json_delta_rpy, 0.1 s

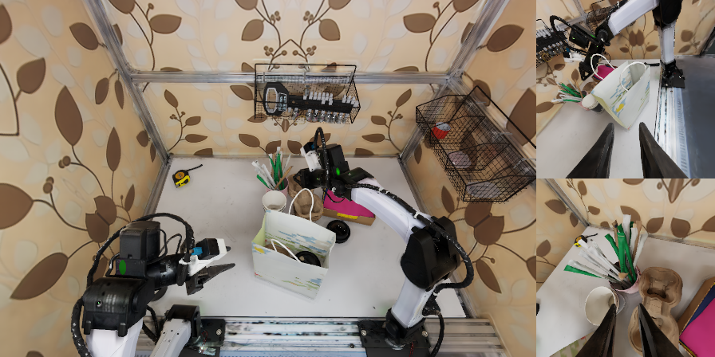R 443 -35 212, 56 52 -64, 46 -84 -28, 26. L 98 164 344, 37 -83 -43, -93 -32 -19, 30. Camera -120 68 893, 63 1 -77, 1 -100 0

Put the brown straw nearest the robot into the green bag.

{"right": {"rotation": {"roll": 0.2, "pitch": -0.1, "yaw": -0.1}, "grip": 0.29}}
